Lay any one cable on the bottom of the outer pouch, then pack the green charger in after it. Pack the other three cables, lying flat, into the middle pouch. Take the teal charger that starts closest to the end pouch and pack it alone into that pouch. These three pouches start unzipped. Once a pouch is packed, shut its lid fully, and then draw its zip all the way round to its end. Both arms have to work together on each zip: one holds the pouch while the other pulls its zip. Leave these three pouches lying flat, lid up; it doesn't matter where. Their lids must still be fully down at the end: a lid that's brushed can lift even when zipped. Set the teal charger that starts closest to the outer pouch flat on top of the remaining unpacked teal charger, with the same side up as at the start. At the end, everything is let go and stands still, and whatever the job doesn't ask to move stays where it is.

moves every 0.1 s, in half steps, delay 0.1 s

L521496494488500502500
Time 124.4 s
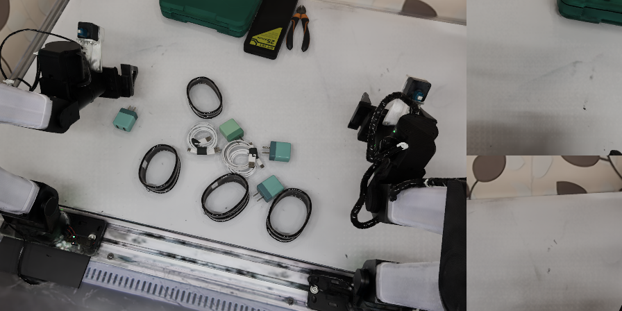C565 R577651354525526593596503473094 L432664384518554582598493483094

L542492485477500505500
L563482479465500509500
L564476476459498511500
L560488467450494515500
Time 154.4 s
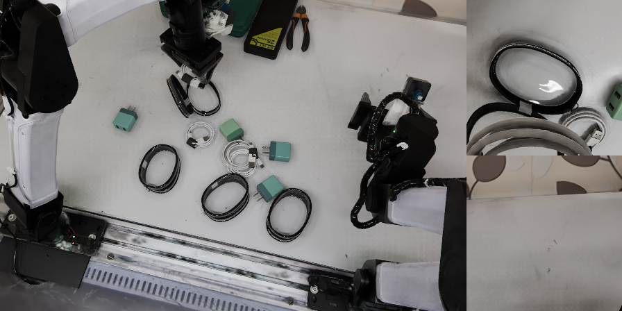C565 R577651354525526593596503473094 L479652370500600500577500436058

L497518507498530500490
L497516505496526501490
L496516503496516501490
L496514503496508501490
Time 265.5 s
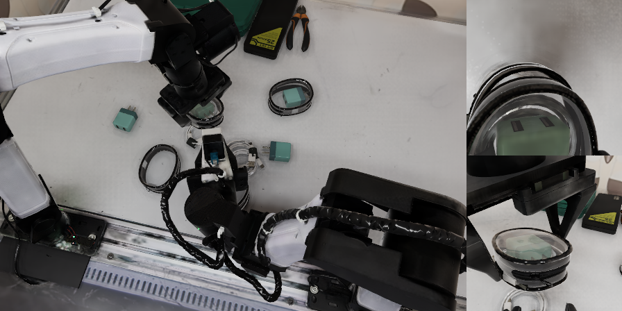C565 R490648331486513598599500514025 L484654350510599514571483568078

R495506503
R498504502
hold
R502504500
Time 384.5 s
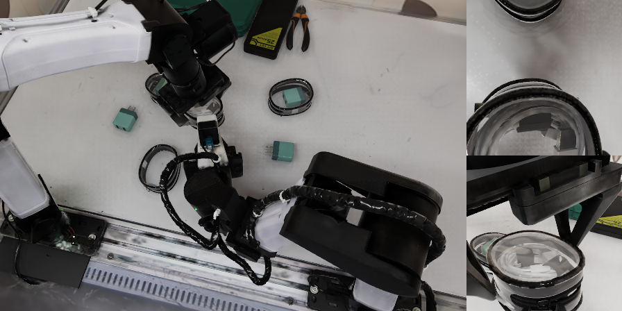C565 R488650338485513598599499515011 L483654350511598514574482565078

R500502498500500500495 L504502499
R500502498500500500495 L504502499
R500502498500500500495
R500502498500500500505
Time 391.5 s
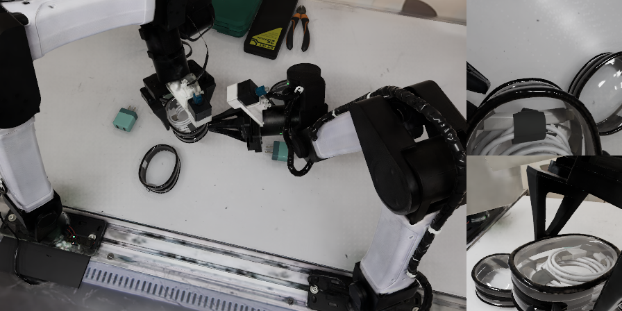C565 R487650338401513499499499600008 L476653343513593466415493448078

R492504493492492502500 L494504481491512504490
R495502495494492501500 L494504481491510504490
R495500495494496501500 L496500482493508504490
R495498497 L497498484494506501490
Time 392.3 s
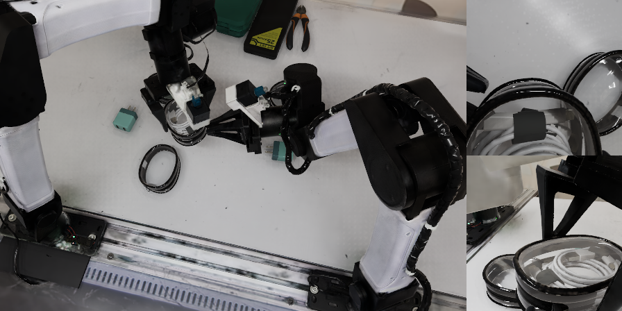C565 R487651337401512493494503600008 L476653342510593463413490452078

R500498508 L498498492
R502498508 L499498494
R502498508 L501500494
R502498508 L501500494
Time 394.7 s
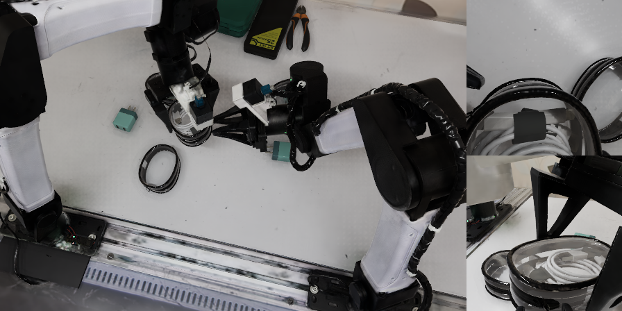C565 R490651338401512495496502600020 L478653341512592462413492452078

R527492494 L483500497499502506490
R512492469495488503500 L504502520510502498490
R499492457493482504500 L514506530515500493490
R494492454491480504500 L515506532515500493490
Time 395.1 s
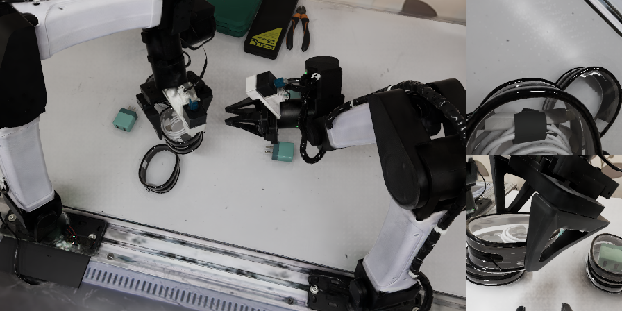C565 R496651344401514504504499600020 L474653337506590456413484454078

R490492453491480506500 L514504530515500493490
R491490455491480506500 L514504526513500495490
R490490453491482506500 L510502518509500496490
R490490453491482506500 L507498513507500496490
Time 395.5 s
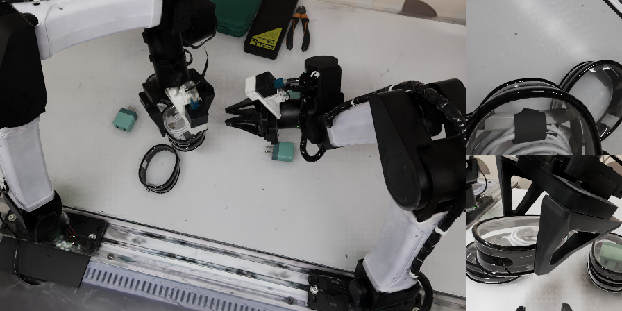C565 R496651344401515503503499600020 L475654339508591460412487454078

R491488457491482508500 L504498507
R494494462491484508500 L503496504
R495502468491486506500 L502496502
R497502478493490504500 L500496500
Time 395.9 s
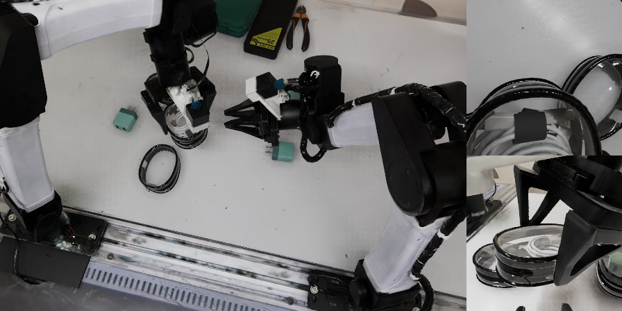C565 R495649340401513498498501600020 L476654341509592462412489454078

R498502488496494503500 L500496498
R499502494 L500498498
L499498496
hold
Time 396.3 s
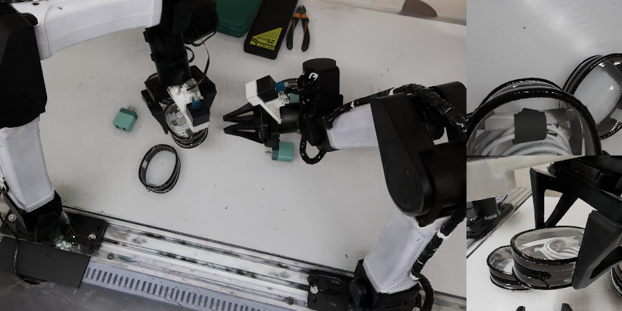C565 R495649338401512495495503600020 L476654341509592462412490454078

R501502504 L498498498
R501502504
R501502504
R501502504 L499498496
R501504504 L499498496
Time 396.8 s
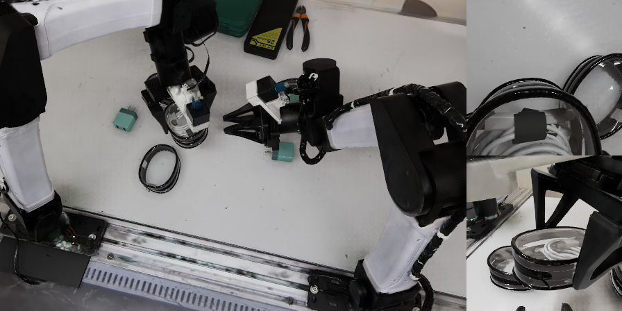C565 R495649338401512495495502600020 L476654341509592462412490454078

R501504504
R500504502
R500504502
R500504502
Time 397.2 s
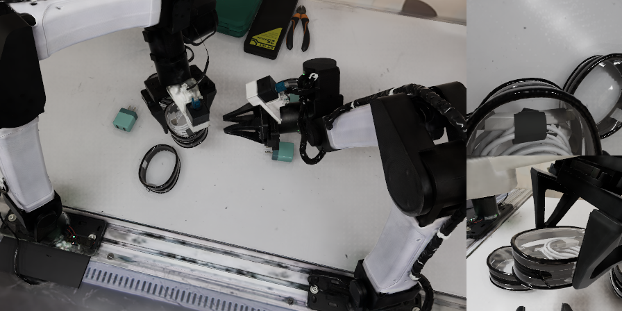C565 R495649338401511495495501600020 L476653341509592463412490453078

R500504502
R526502505
R552498505
R573494507498508498500
R583484507498512498500
R579480498498522498500 L520500488500500508490
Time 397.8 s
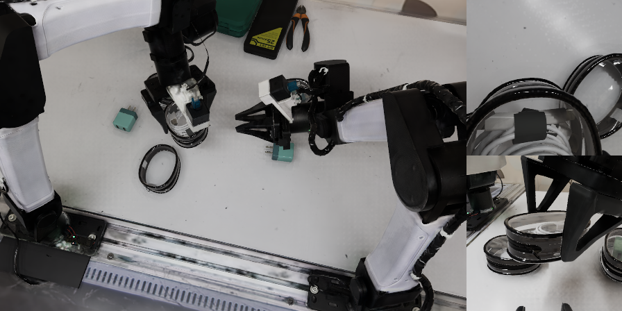C565 R503651340401513499500504600020 L476653341509592463412490453078

R573474497498532498500 L540500477499500516490
R563474497500536498540 L563512468501500524490
R557478508499538496540 L573532466500500531490
R550478522501536494522 L561550469499496533490
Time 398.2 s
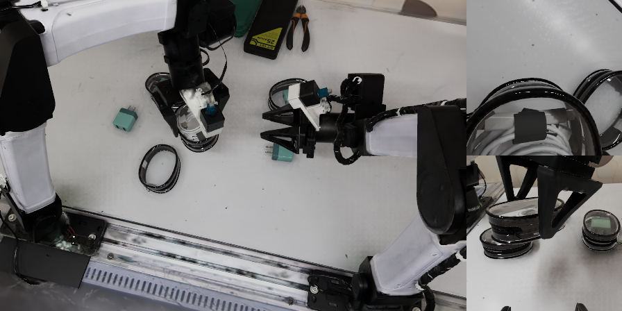C565 R514651339402515514515507599048 L483652337505593464411487455078

R552480524501540494500 L543570479500494531490
R556482523498544492500 L528582488503494524490
R549484518499538494500 L520574498504494518490
R556482523499542494500 L518574507504496511490
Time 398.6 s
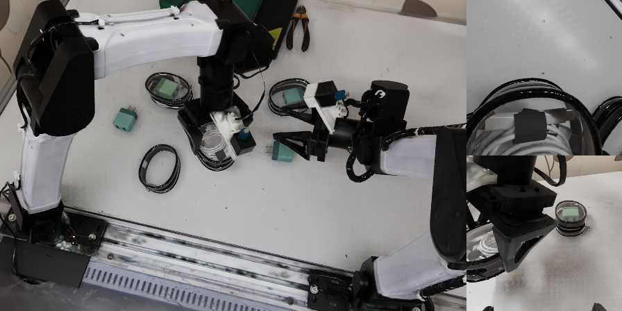C565 R522650340407518531533509594059 L490660331493592462414475456078

R562484524498548492500 L514576507504496509490
R572486522496554491500 L509572506504498507490
R576484523496556491500 L507566505
R579486524496558491500 L508550507
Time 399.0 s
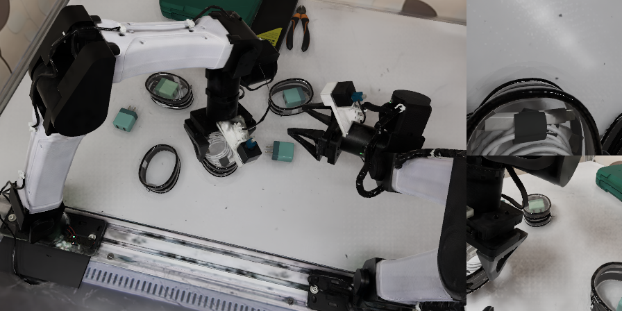C565 R532649343419523553556510582059 L491668331490592463416473453078

R581490524494558491500 L506538507
R582492522494560491500 L506530507
R584490521494560491500 L503530504
R584494519492560491500 L501528504
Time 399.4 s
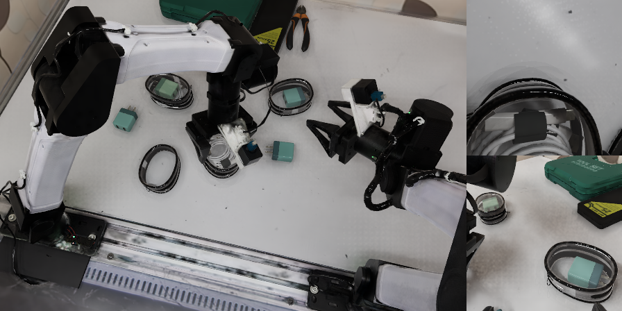C565 R543648345437528572577508564059 L492669331491593464416474453078

R585496517491560494500 L501528504
R587500514491562494500 L500524502
R588500512489562494500 L500516502
R567500508493546495500 L500506502
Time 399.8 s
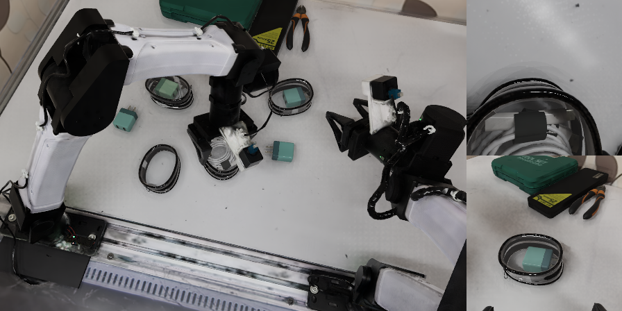C565 R554647347459533585591507541059 L492672332489593464416472453078

R565498509493544495500
R563498507495542495500
R560492506495542495500
R548488504499532494500
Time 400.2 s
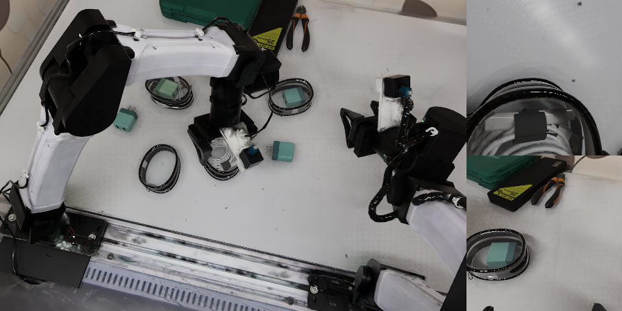C565 R560649348474537589596507525059 L492672332489593464416472453078

R542486504499528496500
R538486504501526496500
R536482507501524496500
R536478507503522495500
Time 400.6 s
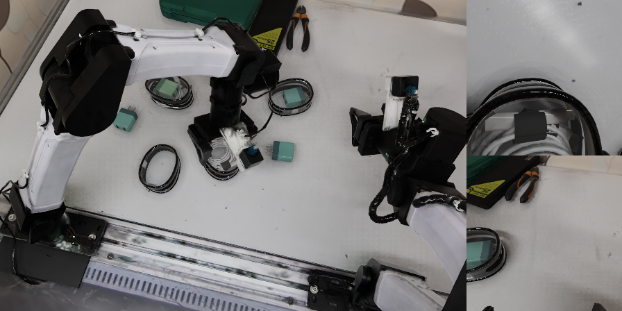C565 R565650348485541590599506513059 L492672332489593464416472453078

R534476507503522495500
R535472509505522495500
R533468509507520494500
R527466511507532492500
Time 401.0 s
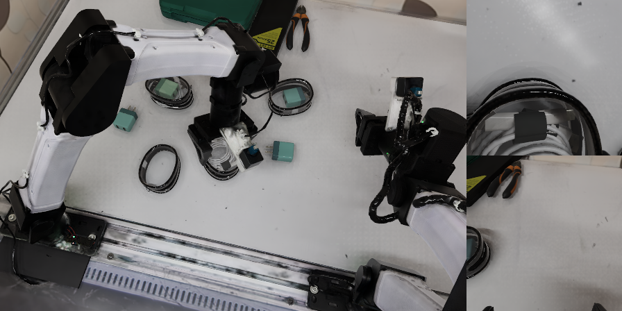C565 R569651348493543590600505505059 L492672332489593464416472453078

R522466510504544491500
R519464510505538493500
R526464507507530494500
R532464508507522496500
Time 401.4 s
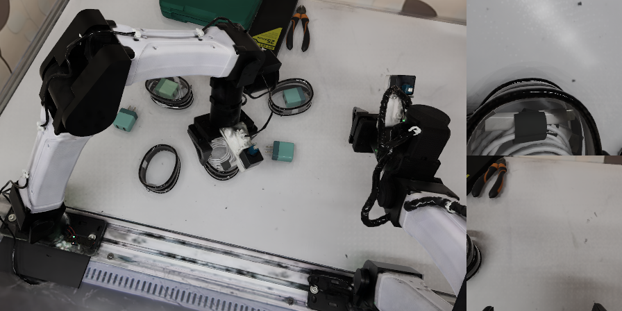C565 R568651348504546589600502494059 L492672332489593464416472453078

R524464507510516498500
R518462508510510498500
R514462509512508498500
R510466510510506498500
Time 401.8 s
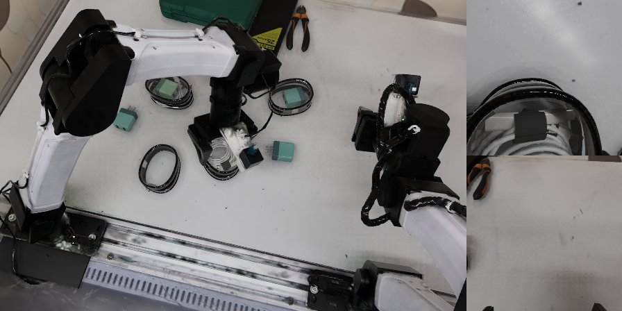C565 R571650349510545589599501488059 L492672332489593464416472453078

R508480507508504498500
R503490504
R500496502
R498496502
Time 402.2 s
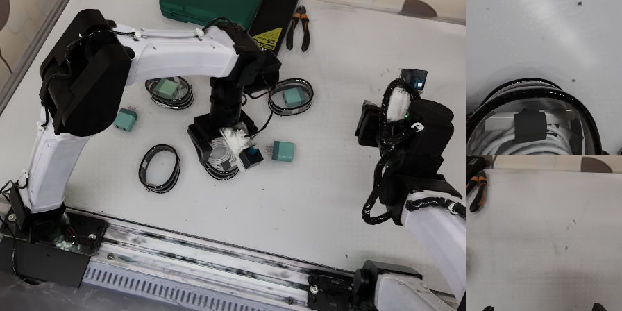C565 R572648349513543589599501486059 L492672332489593464416472453078

R500496502
hold
hold
hold
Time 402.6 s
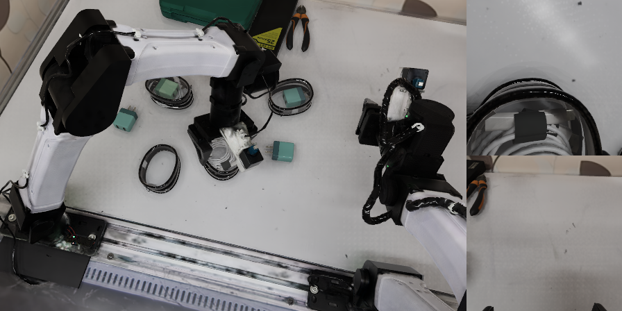C565 R572647350513541590599501486059 L492672332489593464416472453078

R498504498
R498504498
R497506496
R497506496
R515502485498506500500 L502500500500500500514
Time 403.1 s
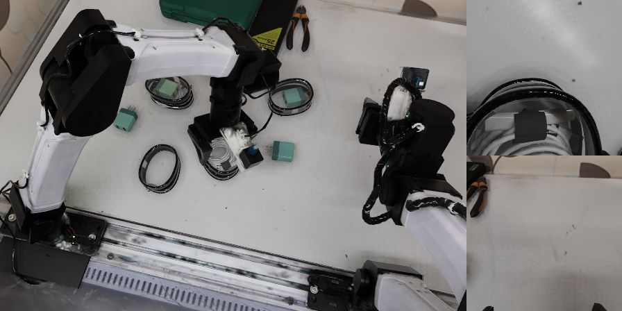C565 R572646350513541590599501486059 L492672332489593464416472453078

R535496470498514500500 L502500500500500500513
R556494454496522501500 L502500500500500498510
R567500441492526502500
R563512440488526502500
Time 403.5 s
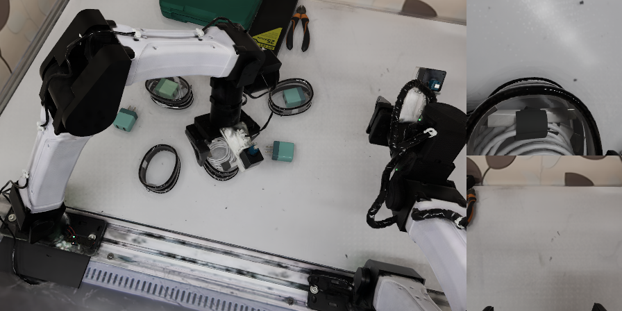C565 R579641346522536591597501476059 L492673332489593465416473453089

R561520438486526503500 L497492496
R560524436485526505500 L495484495
R560524436485528505500 L492478493
R538526455487518505500 L492458493
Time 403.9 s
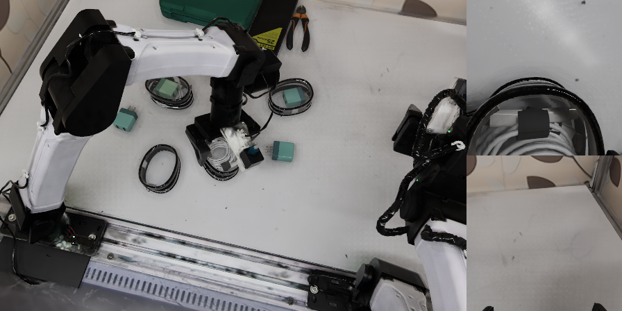C565 R590639338534536587593501463059 L493673332490593465416473453089

R513530475487506505500 L492438493
R499532488487500505500 L489416498
R498528490489500504500 L486398503
R496524493491500504500 L468404505500494498500
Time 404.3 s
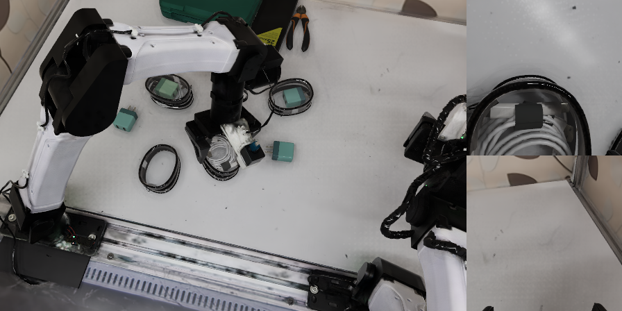C565 R593639335539538584591501458059 L493667332489593464416472453089

R496524493490500502500 L448414507502486500500
R499520494492500502500 L437438509502472502500
R499516496494500501500 L432458508505460503500
R500510498 L438474509507452503473
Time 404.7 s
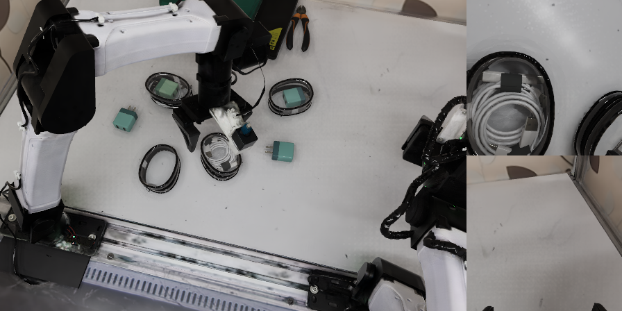C565 R593641334538541583591501458059 L485658334492593464422472444089

R500504500 L448482513510448500473
L457484519514446497484
L460484523515444495500
L462484524515442495500
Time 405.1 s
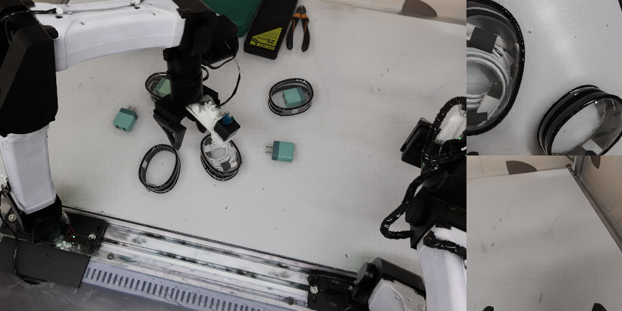C565 R593642334538542582591501458059 L476658335498594466440471425063

L462484524516442497500
L463486526516442497500
L461486527516444497500
L459488527516444497500
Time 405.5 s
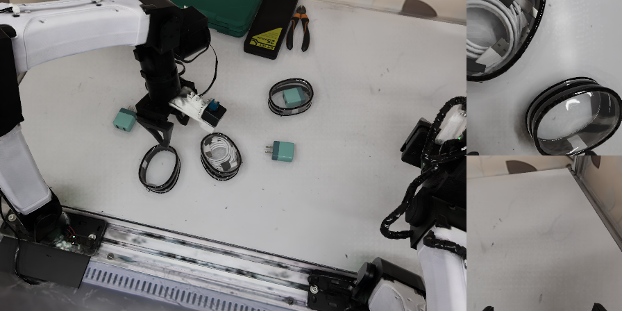C565 R593642334538542582591501458059 L469658337505595470460474412063

L457488527518444496500
L457488527518444496500
L457488527518444498500
L459488529518442498500
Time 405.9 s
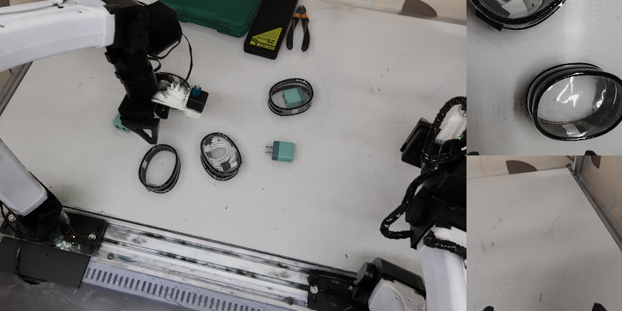C565 R593642334538542582591501458059 L460657340512597478490479403063

L457490529516442499500
L455490528516442499500
L455490530518442498500
L455490528518444498500
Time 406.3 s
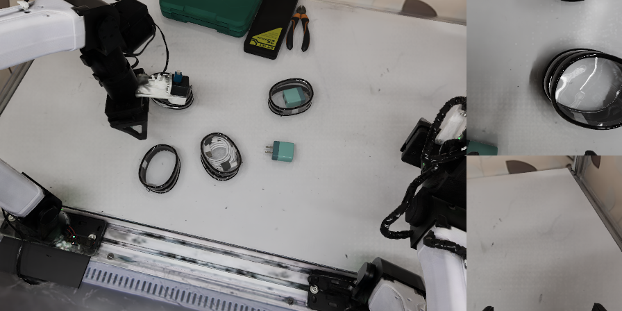C565 R593642334538542582591501458059 L453657343515598485514483402063

L455490530518444498500
L453490530518444500500
L453490530518444500500
L455492530518444500500
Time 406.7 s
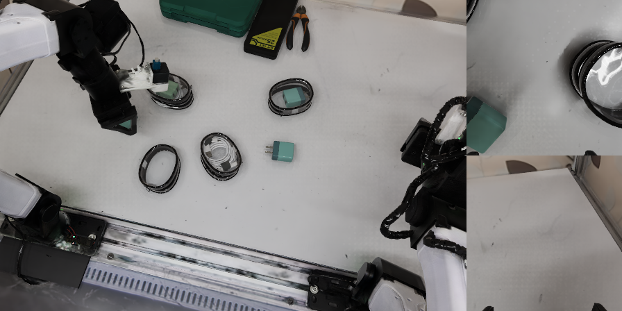C565 R593642334538542582591501458059 L445657345516599496544489411063

L457494529516448501500
L467496527516458499500
L474500524514466499500
L480502521514474499500
